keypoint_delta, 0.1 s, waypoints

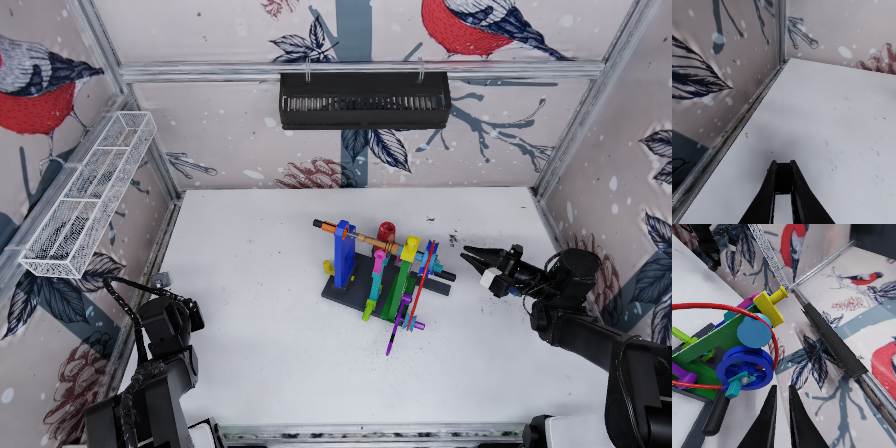R 269 641 466, -85 0 52, 29 -83 47, 13. L -362 782 434, -32 46 83, 93 0 35, 14. Camera 876, 0 76 65, 100 0 0

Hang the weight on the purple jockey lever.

R500500500500497503498505499 L500498500494499499507499504
